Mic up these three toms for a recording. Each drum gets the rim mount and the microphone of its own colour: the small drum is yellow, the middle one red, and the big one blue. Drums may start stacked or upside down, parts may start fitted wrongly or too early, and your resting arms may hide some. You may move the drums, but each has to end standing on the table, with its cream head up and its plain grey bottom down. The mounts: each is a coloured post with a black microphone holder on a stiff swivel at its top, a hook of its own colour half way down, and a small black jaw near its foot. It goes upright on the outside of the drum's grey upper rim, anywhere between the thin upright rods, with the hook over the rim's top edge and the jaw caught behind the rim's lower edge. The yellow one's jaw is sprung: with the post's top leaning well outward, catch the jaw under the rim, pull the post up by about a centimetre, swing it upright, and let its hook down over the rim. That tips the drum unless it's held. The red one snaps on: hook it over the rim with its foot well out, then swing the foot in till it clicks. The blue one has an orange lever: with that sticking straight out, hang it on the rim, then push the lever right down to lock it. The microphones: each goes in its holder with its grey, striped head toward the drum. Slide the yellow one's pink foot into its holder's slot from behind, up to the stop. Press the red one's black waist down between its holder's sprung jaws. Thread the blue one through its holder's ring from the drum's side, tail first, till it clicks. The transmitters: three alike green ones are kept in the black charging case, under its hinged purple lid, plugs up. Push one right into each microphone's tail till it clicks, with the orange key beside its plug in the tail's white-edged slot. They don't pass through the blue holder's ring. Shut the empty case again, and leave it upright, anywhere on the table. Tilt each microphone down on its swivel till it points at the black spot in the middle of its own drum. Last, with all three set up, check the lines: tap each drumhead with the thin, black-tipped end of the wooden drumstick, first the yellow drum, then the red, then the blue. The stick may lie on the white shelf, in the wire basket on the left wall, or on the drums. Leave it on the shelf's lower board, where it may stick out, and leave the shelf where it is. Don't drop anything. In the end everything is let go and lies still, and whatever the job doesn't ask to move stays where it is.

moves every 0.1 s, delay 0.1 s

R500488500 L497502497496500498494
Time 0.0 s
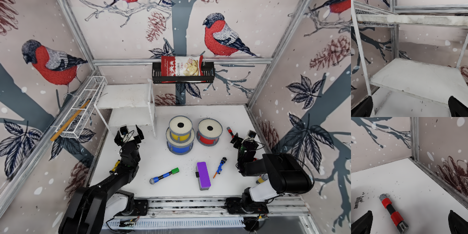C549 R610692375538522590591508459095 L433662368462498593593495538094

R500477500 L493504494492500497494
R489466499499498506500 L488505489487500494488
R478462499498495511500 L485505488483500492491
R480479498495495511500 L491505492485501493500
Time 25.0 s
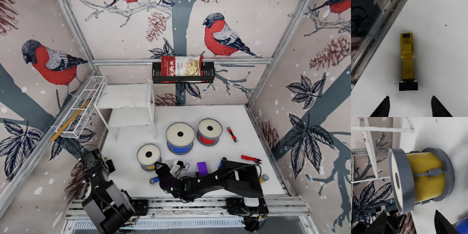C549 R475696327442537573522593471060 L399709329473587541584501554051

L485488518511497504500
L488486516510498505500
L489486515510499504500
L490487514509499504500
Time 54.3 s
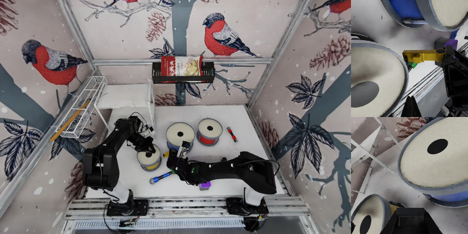C549 R497689349469542585584555504032 L471686344560579486576438480000

L494511508509513502500
L494511508507508502500
L494511508506505503500
L494514508505504503500
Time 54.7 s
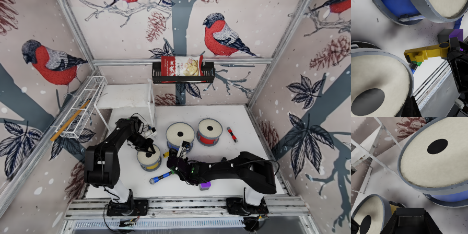C549 R497689349469542585584555504032 L471688344559579485573439470000

L494516506503504503500
L495513507503503503500
L495511507502502503500
L495508507502501502500
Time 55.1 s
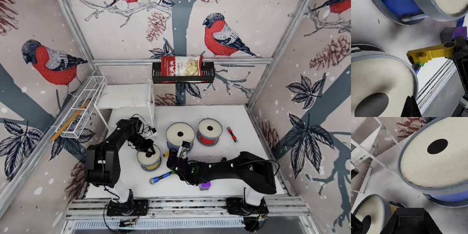C549 R497689349469542585584555504032 L471690344558580485573440466000

L495507506502501502500
L495507506
L496507505
L496506504
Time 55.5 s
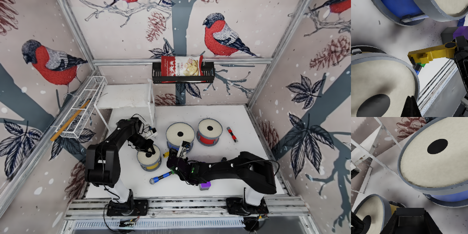C549 R497689349469542585584555504032 L470691345558580485573441465000

L497504503
L498502502
hold
hold
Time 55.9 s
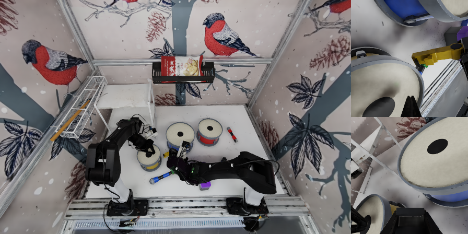C549 R497689349469542585584555504032 L470692346557581485573442464000

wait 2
R495501500 L499505500
R490501500500500498490 L499509501
R486500501 L499514501499499501500
R482495502499501499490 L498515502
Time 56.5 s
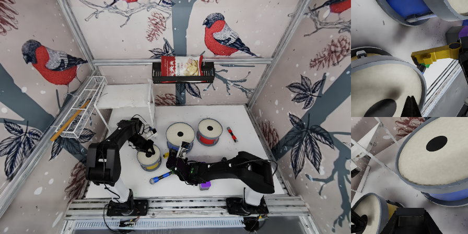C549 R496692349470543585585552504032 L470694345556581484573442464000

R481491501 L498515503
R481492499499501499490 L498514503
R488495497 L498512503
R493496497 L498512502
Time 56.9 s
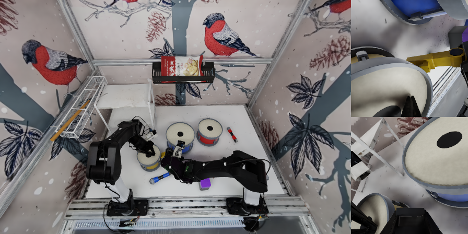C549 R491691349470545584586551503032 L470696345558580485573441465000

R498492498 L498512502
R497487499 L498512502500500503500
R496483499501501500490 L498512502500500503500
R495480499 L498512502500500503500
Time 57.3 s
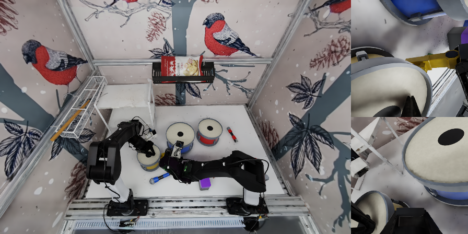C549 R491691349471546584587549503032 L470696345558580485573441466000

R497478499501501499490 L498512502500500503500
R498477499501501498490 L497512502500500503500
R500476499502501497490 L497512502500500503500
R500475498502501497490 L497512502500500503500
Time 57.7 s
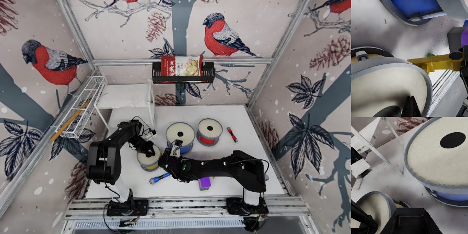C549 R490690349473548583589546503032 L470696345558580485573441466000

R500476498502501498490 L498512502500500503500
R501475498502501498490 L498512502500500503500
R502473499503501497490 L498512502500500503500
R502474499503501498490 L497512502500500503500
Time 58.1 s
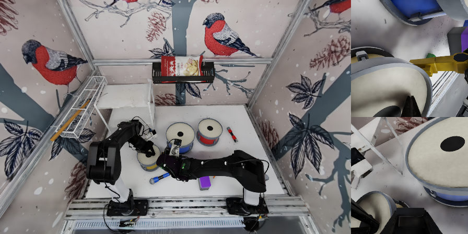C549 R491688349475549583591542502032 L470696345558580485573441466000

R501475499503501500490 L497512502500500503500
R501477499503501501490 L498512502500500503500
R500477499503501502490 L498512502500500503500
R499476499503501503490 L498512502500500503500
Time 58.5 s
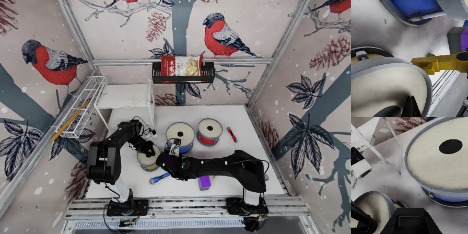C549 R491688349476550583592540503032 L470696345558580485573441466000

R499476499503501503490 L497512502500500503500
R499477499503501503490 L497512502500500503500
R500482500502501503490 L497512502500500503500
R499488501502501503490 L498512502500500503500
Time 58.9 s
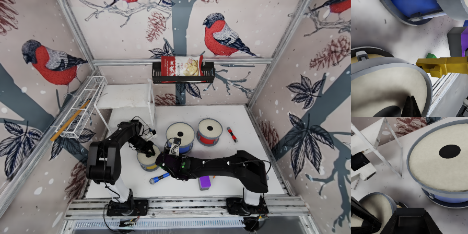C549 R491683349476548585591541503032 L470696345558580485573441466000

R499497500 L498512502500500503500
R498503499 L498512502500500503500
R498504499 L497512502500500503500
R498504500 L497512502500500503500
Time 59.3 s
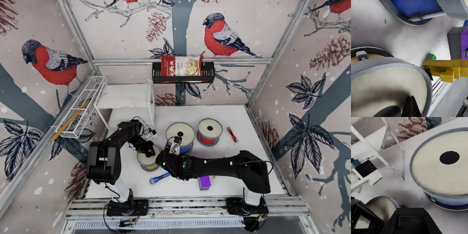C549 R491681349476546585591542503032 L470696345558580485573441466000

R498504500 L498512502500500503500
R498504500 L498512502500500503500
R498504500 L498512502500500503500
R498504500 L497512502500500503500
R498504500 L497512502500500503500
R499504500 L498512502500500503500
R499504500 L498512502500500503500
R499504500 L498512502500500503500
R499504500 L497511502500500503500
R499504500 L497512502500500503500
R500504499 L497512502500500503500
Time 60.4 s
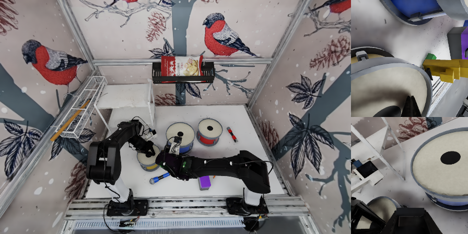C549 R491681349476546585591542503032 L470696345558580485573441466000

R500504499 L498512502500500503500
R500503499 L498512502500500503500
R500502499 L498512502500500503500
R505506499 L497512502500500503500
R510509499499499501490 L497512502500500503500
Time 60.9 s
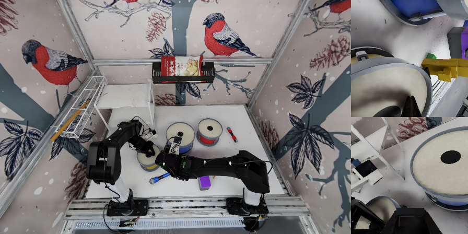C549 R491682349476546585591542503032 L470696345558580485573441466000

R511514499499499506490 L498512502500500503500
R510514500499500510490 L498512502500500503500
R507508502499500516490 L498512502500500503500
R504501503500500520490 L497512502500500503500
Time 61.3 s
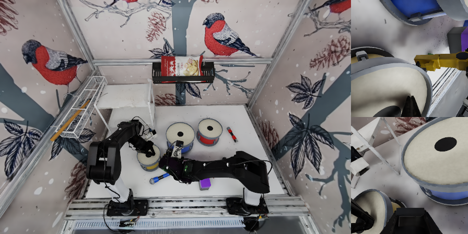C549 R493691347473547584589545504032 L470696345558580485573441466000

R502494504501501517490 L497512502500500503500
R502490505501501517490 L497512502500500503500
R500487505501501517490 L498512502500500503500
R503490505501501513490 L498512502500500503500
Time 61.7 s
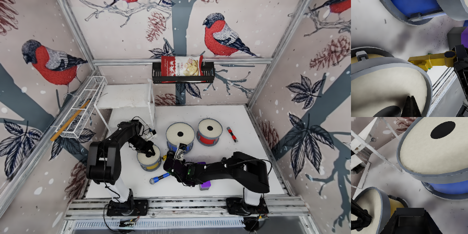C549 R493694347466544583582557504032 L470696345558580485573441466000

R504488505501501509490 L498512502500500503500
R502486505501501506490 L497512502500500503500
R500487505501501504490 L497512502500500503500
R499489504 L498512502500500503500
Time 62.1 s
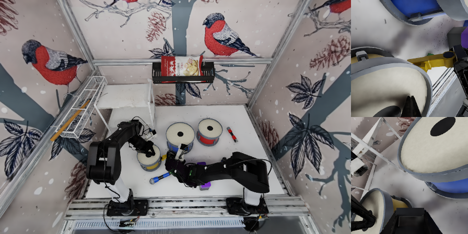C549 R493694347464541584579561504032 L470696345558580485573441466000

R498490504 L498512502500500503500
R495490504 L498512502500500503500
R493490505 L497512502500500503500
R493491506 L497511502500500503500
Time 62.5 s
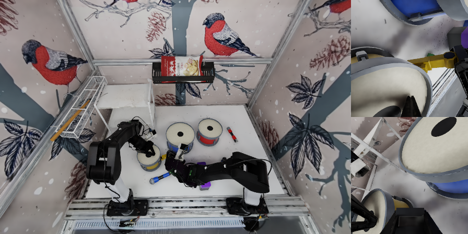C549 R492693347463540584578563504032 L470696345558580485573441466000

R496495505 L497511502500500503500
R499497504 L498512502500500503500
R500496504 L498512502500500503500
R500495503 L498512502500500503500
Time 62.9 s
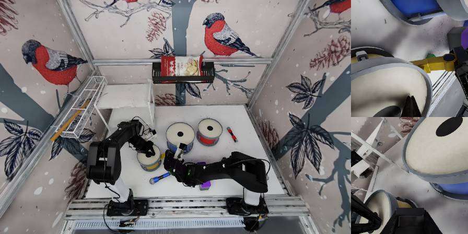C549 R491693348463540584577563504032 L470696345558580485573441466000

R500495503 L498512502500500503500
R500495503 L497512502500500503500
R500495503 L497512502500500503500
R500496503 L497512502500500503500
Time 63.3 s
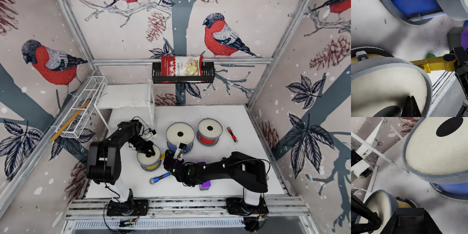C549 R491693348464541584578563503032 L470696345558580485573441466000

R500496503 L498512502500500503500
R500497502 L498512502500500503500
R500497502 L498512502500500503500
R500498501 L497512502500500503500
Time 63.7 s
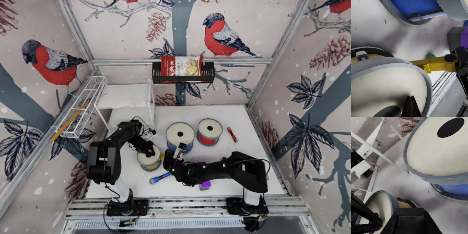C549 R490692348464541584578562503032 L470696345558580485573441466000

L497512502500500503500
L498512502500500503500
R502496500 L498512502500500503500
R504493500 L498512502500500503500
R504490501 L497512502500500503500
R504487500 L497512502500500503500
R504483501 L498512502500500503500
R503481501500501500490 L498512502500500503500
R503479501500501498490 L498512502500500503500
R502478500500501497490 L497512502500500503500
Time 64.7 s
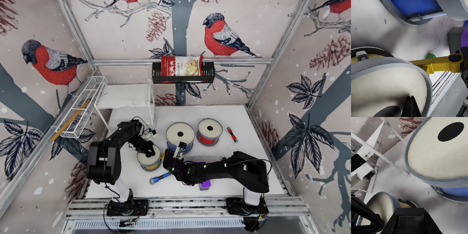C549 R491690348465542584579561503032 L470696345558580485573441466000

R502477500501500496490 L497512502500500503500
R503476500501500495490 L497512502500500503500
R503479499501500494490 L498512502500500503500
R504480499501500493490 L498512502500500503500
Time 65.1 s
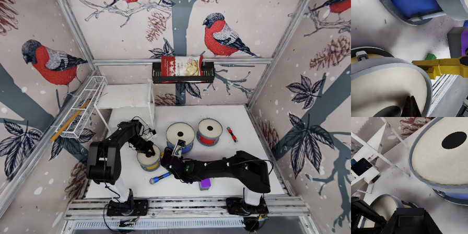C549 R490686349467544584582557502032 L470696345558580485573441466000

R505483499501500495490 L498512502500500503500
R505485499502500496490 L497512502500500503500
R506487499502501498490 L497512502500500503500
R506487499 L497512502500500503500
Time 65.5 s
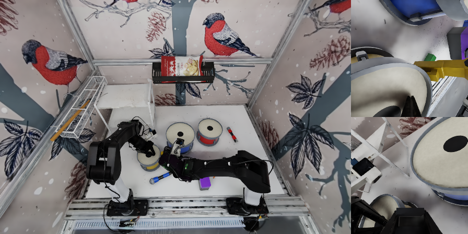C549 R490685349469545583584555502032 L470696345558580485573440466000

R506487499 L497512502500500503500
R506487499 L497512502500500504500
R506488499 L497512502500500504500
R505489500 L497512502500500504500
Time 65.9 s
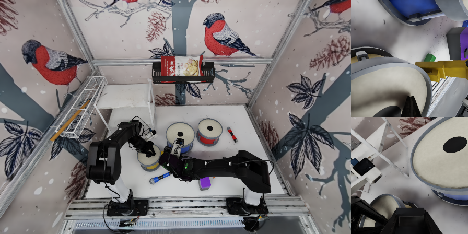C549 R490684349469545583584554502032 L470696345559580485572440466000

R504493500 L496512502500500504500
R502496501 L496512502500500504500
R502498501 L496512502500500504500
R501498501 L496512502500500504500
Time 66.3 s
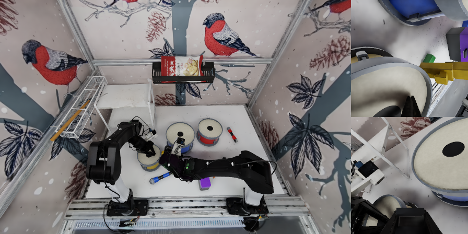C549 R491682348469545584584554502032 L470696345559579485572440466000

R501499502 L496512502500500504500
R501499502 L496512502500500504500
R501499502 L496512502500501505500
R501499502 L496512502500501505500
R501499502 L496512502500500505500
R501499501 L495512502500500505500
L495512502500500505500
R498496500501501497490 L495512502500500505500
R496493500501501495490 L495512502500500505500
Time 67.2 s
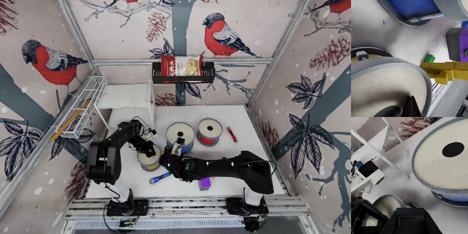C549 R491682348469545584585553502032 L470696345559579485572440466000

R495491500501502492490 L495512502500500505500
R493493499501502491490 L495512502500500505500
R493496500501502494490 L494511502500500505500
R494498501502502498490 L493511502500500506500
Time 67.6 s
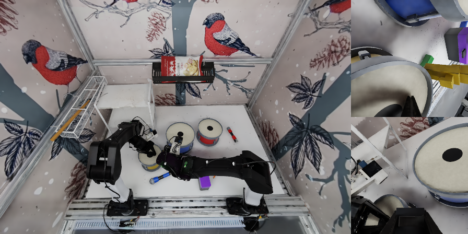C549 R490679348474548584589545502032 L471696345560578484571439466000

R493498501502502497490 L493511502500500506500
R490497501502502494490 L493511502500500506500
R486497501502502489490 L493511502500500506500
R483496501502502485490 L493511502500500506500
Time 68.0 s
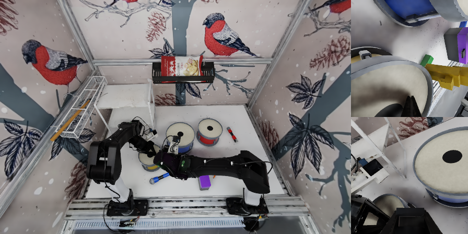C549 R489679348478549584593538502032 L471696345560578484571438466000

R482497501502502484490 L492511502500500506500
R482497501502502483490 L492511502500500506500
R485498501502502486490 L493511502500500506500
R487498501503502489490 L493511502500500506500
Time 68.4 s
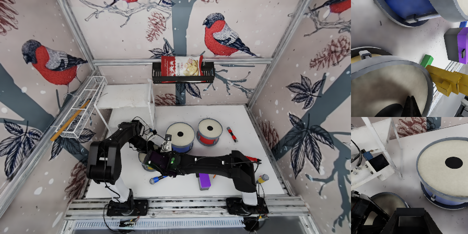C549 R484677348488553584598518503032 L471696345560578485571438466000

R490499501503502494490 L492511502500500506500
R492499500503502498490 L493511502500500506500
R493503500503502501490 L493511502500500506500
R494506500503502503490 L492511502500500506500
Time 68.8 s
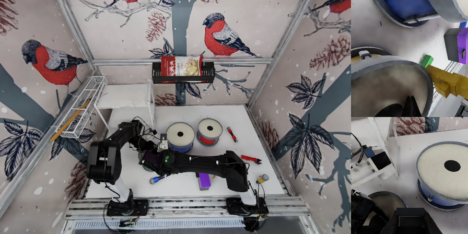C549 R484677348491554584599512503032 L471696345561578485571438466000

R494509500503502503490 L493511502500500506500
R495512500503502503490 L493511502500500506500
R495513500503502503490 L492511502500500506500
R495516500503501503490 L492511502500500506500
R495519501502501504490 L493511501500500506500
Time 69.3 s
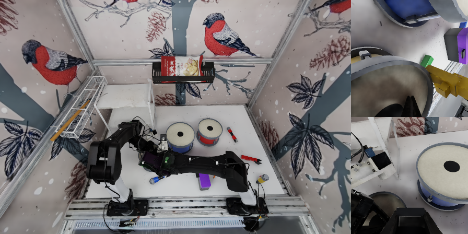C549 R484677348492552585599512502032 L471696345561578485571438466000

R495519501501501504490 L493511501500500506500
R495515501500501504490 L492511501500500506500
R494513500499500504490 L493511501500500506500
R494512500499500504490 L493511501500500506500
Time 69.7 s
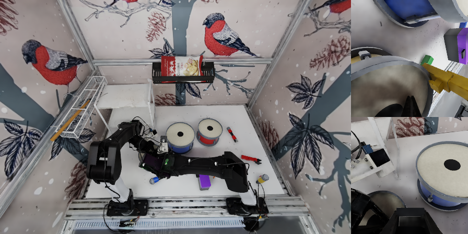C549 R484679348492551586599512502032 L471696345561578485571438466000

R494512500499500504490 L493511501500500506500
R494512500499500504490 L492511501500500506500
R494511500499500503490 L493511501500500506500
R494508500499500503490 L493511501500500506500
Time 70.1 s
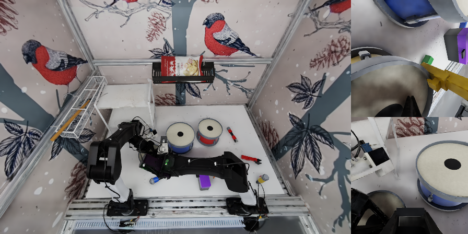C549 R484680348492550586599512503032 L471696345561578485571438466000

R494507500499500503490 L493511501500500506500
R494507500499500503490 L493511501500500506500
R495507500499500500490 L492511501500500506500
R496508500499500497490 L493511501500500506500
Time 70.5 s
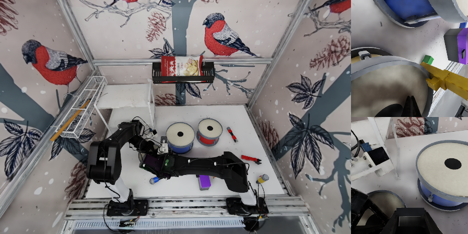C549 R484680348492550586599512502032 L471696345561578485571438466000

R497508500499500492490 L493511501500500506500
R498509500499500487490 L493511501500500506500
R499509500499501485490 L493511501499500506500
R501510500499501485490 L493511500499501506500
R502509500499500488532 L493511500499501506500
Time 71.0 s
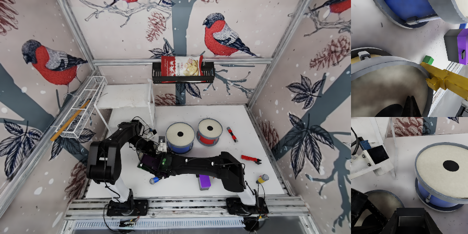C549 R484680348497551586600503502032 L471696346561578485571438466000

R502509500500500491532 L493511500499501506500
R502510500499500493527 L493511500499501506500
R504515497497499491500 L493511500499501506500
R505519496496499489500 L493511500499501506500
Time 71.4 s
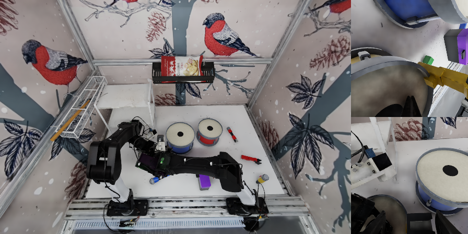C549 R482678349497548588600506500062 L471696346561578485571438466000

R506520496495499489500 L493511500499501506500
R507519495495499489500 L493511500499501506500
R509517495496499490500 L493511500499501506500
R508511496496499493500 L493511500499501506500
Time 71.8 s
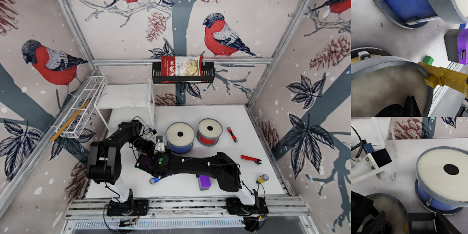C549 R483681349500549587600500500062 L471696346561578485571438466000

R505501488497499495500 L493503500499501506500
R503495479497499497500 L493495500499501506500
R500494481 L493489501500501506500
R499496485 L494484501500501506500
